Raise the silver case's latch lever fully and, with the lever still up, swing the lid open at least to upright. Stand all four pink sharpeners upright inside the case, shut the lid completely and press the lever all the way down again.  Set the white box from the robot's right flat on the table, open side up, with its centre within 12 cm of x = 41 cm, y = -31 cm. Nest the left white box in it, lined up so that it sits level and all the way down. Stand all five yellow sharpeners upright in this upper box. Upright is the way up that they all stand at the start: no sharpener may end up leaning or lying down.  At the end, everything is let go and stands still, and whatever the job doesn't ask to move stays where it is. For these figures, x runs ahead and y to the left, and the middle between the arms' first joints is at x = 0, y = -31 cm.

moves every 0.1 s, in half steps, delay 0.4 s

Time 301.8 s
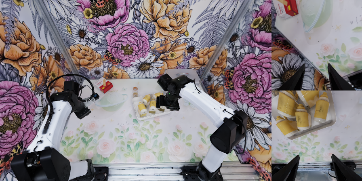C550 R541657343495599509599506490080 L421656340493594534562530428057

done
